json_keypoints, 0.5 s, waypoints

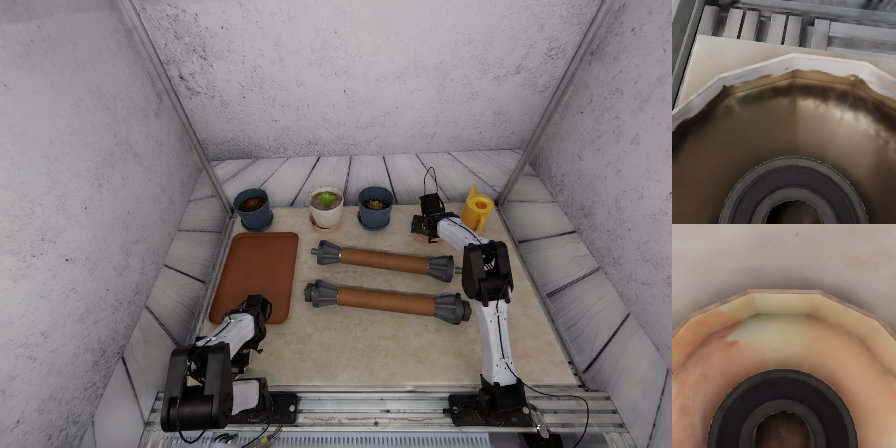R 599 -254 36, 58 -16 -80, -26 -97 1, 75. L 127 425 33, -13 66 -74, 99 17 -2, 75. Camera -123 50 924, 65 5 -76, 1 -100 -5
{"right": {"points": [530.0, -235.2, 132.5, 611.2, -208.5, 36.0, 587.0, -299.9, 36.6]}, "left": {"points": [142.3, 346.1, 122.0, 173.6, 433.0, 32.0, 80.4, 417.2, 34.0]}}

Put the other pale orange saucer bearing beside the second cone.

{"right": {"points": [539.8, -238.9, 120.9, 622.4, -211.4, 25.8, 598.2, -302.7, 25.3]}, "left": {"points": [145.4, 349.1, 111.5, 177.4, 437.9, 23.9, 85.0, 422.6, 24.7]}}
